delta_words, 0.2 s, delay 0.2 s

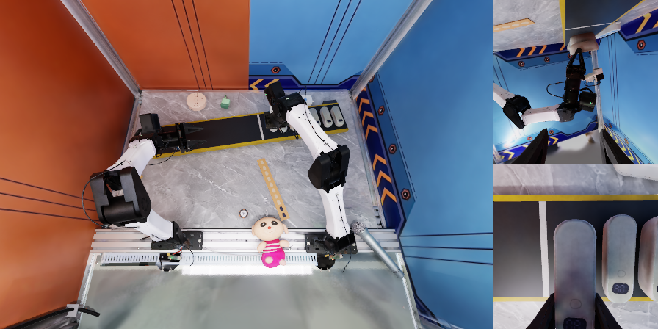R 123 754 487, -5 95 31, 99 0 16, 34. L -173 672 384, 94 18 28, -25 -16 95, 51. Camera 853, 0 93 36, 100 0 0

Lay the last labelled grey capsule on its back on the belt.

R down 42 away 2 tipaway 0 close 20 L right 0 open 1
